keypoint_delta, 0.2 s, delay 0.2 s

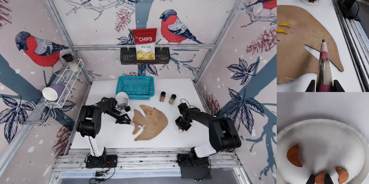R 331 875 348, 0 100 -1, 64 -1 -77, 13. L -73 788 360, 81 52 -27, -11 -33 -94, 24. Camera 891, 0 77 63, 100 0 0

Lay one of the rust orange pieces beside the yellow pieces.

R499481499509499486493499505 L500500500502508522497492478
